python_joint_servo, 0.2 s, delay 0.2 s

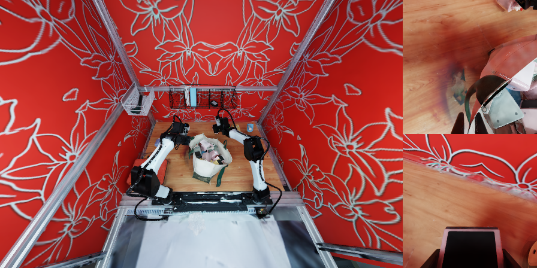R joints 22 133 103 -7 0 0, 588 -69 97, 75 31 -59, 38 -93 0, 57. L joints -15 82 74 -46 9 -1, 352 174 199, 50 -31 -81, -34 -93 14, 10. Camera -149 80 879, 64 -1 -77, -1 -100 1
right.servo_j([0.378, 2.313, 1.794, -0.122, -0.004, -0.004])
right.gripper.move(0.057)
left.servo_j([-0.256, 1.434, 1.284, -0.800, 0.155, -0.010])
left.gripper.move(0.010)

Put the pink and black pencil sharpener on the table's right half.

right.servo_j([0.360, 2.383, 1.817, -0.036, -0.003, -0.002])
right.gripper.move(0.078)
left.servo_j([-0.253, 1.431, 1.281, -0.801, 0.146, -0.017])
left.gripper.move(0.000)
